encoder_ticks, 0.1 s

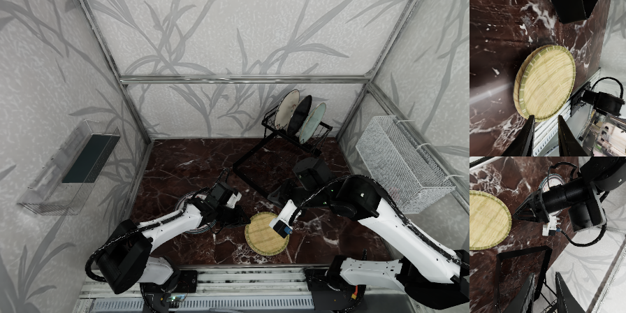R joints 50 69 85 -65 -8 -100, 176 -60 310, 32 58 -74, 33 67 67, 24. L joints -41 80 43 -19 32 -48, 187 21 103, 1 -72 -70, -7 -70 71, 25. Camera -120 65 883, 64 0 -77, -1 -100 0
2619,2833,3018,1306,1962,914,24,1576,2953,2542,1833,2407,1501,25

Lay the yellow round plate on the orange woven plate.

2619,2833,3018,1306,1962,914,25,1591,2924,2590,1695,2401,1534,25
